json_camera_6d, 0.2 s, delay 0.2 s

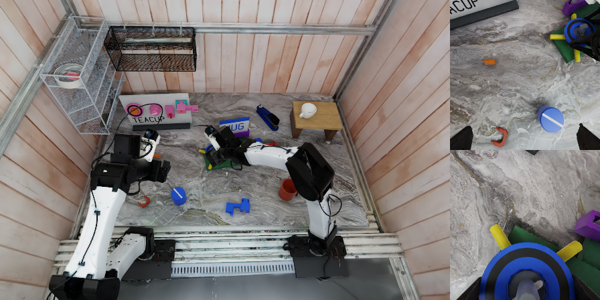R -41 8 1043, -43 -1 90, 76 -55 36, 79. L -233 47 826, 16 -5 99, 96 25 -14, 93. Camera 950, 2 -54 -84
{"right": {"position": [-0.041, 0.008, 1.043], "rotation": [-0.493, -0.836, -0.242, 0.755, -0.549, 0.358], "gripper": 0.079}, "left": {"position": [-0.233, 0.047, 0.826], "rotation": [0.237, -0.967, -0.092, 0.959, 0.248, -0.140], "gripper": 0.093}}

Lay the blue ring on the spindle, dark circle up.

{"right": {"position": [-0.041, 0.009, 1.048], "rotation": [-0.492, -0.837, -0.238, 0.758, -0.547, 0.355], "gripper": 0.069}, "left": {"position": [-0.233, 0.047, 0.826], "rotation": [0.237, -0.967, -0.090, 0.958, 0.248, -0.140], "gripper": 0.094}}
